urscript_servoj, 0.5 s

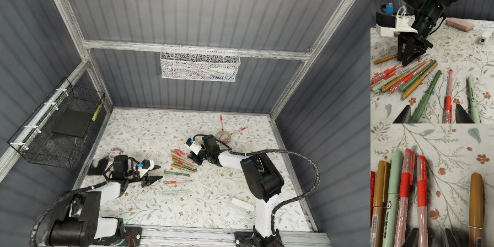R joints 28 119 67 4 -23 -24, 402 -4 13, 34 64 -69, 88 -48 -1, 27. L joints 0 80 19 23 68 36, 254 151 97, 30 -92 -25, -95 -31 0, 50. Camera -69 31 871, 63 0 -77, 4 -100 2
servoj([0.4942, 2.0767, 1.1680, 0.0632, -0.3931, -0.4164]) # right
rq_move(181) # right
servoj([0.0027, 1.3967, 0.3257, 0.3971, 1.1798, 0.6366]) # left
rq_move(121) # left

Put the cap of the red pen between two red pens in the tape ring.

servoj([0.4929, 2.1113, 1.1762, 0.0213, -0.3791, -0.4177]) # right
rq_move(255) # right
rq_move(120) # left
